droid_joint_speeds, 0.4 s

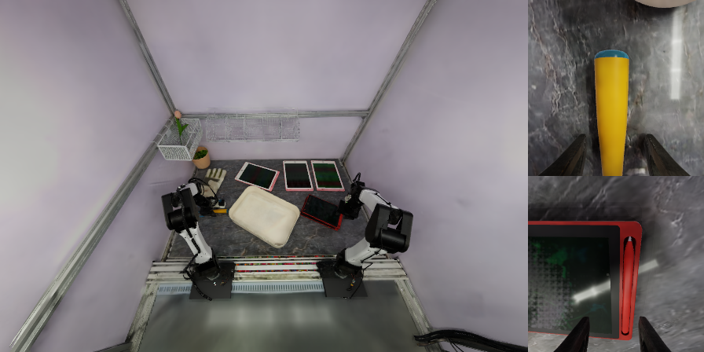R joints -20 94 58 -54 -4 9, 261 -383 51, 2 7 -100, -49 -87 -7, 44. L joints 20 113 70 -55 19 112, 311 357 16, -2 -37 -93, -100 2 1, 49. Camera -110 62 879, 63 -1 -78, -1 -100 0

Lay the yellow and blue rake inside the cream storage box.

[0.00, 0.00, 0.00, 0.01, 0.00, -0.01, 0.51, 0.00, 0.00, 0.00, 0.00, 0.00, 0.00, 0.45]
